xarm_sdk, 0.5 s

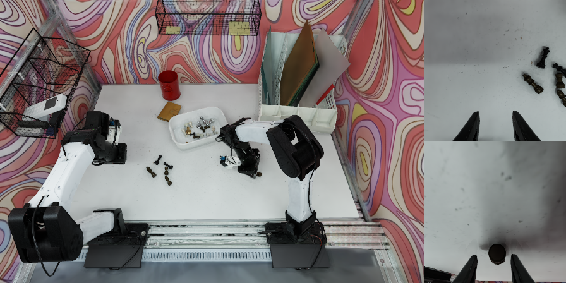R 229 -185 22, -13 -37 -92, 96 -28 -2, 35. L 234 309 136, 33 0 -94, -1 -100 0, 38. Camera -196 -28 879, 56 1 -83, 0 -100 -1
right.set_servo_cartesian([229.2, -185.2, 22.2, -178.5, 23.1, 74.4])
right.set_gripper_position(333)
left.set_servo_cartesian([234.0, 308.8, 136.3, 180.0, -19.4, -0.7])
left.set_gripper_position(356)

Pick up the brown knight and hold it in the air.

right.set_servo_cartesian([234.2, -181.0, 15.6, -179.5, 22.2, 75.1])
right.set_gripper_position(340)
left.set_gripper_position(368)
